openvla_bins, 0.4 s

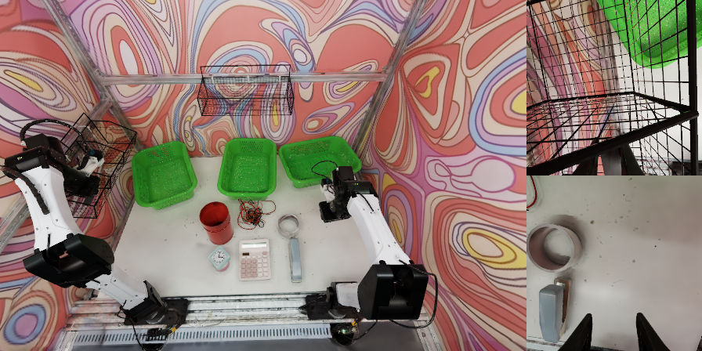R 239 148 798, -4 43 90, 98 -15 12, 40. L -565 50 716, -20 33 92, 96 26 12, 18. Camera 881, -1 -64 -77

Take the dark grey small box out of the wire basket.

128 128 128 128 128 128 112 143 102 98 162 120 134 14
